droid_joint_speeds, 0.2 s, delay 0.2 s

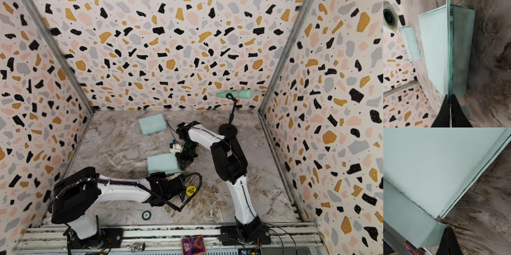R joints 32 126 99 -72 -25 -11, 287 -43 56, -34 27 -90, 58 -69 -43, 0. L joints -67 100 53 -31 -52 16, 241 71 68, 78 19 -60, -58 -12 -80, 1. Camera -142 -67 858, 66 -3 -75, -2 -100 1

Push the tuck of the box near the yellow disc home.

[-0.07, 0.11, -0.02, -0.02, -0.26, -0.13, 1.00, 0.00, 0.00, 0.00, 0.00, 0.00, 0.00, 1.00]
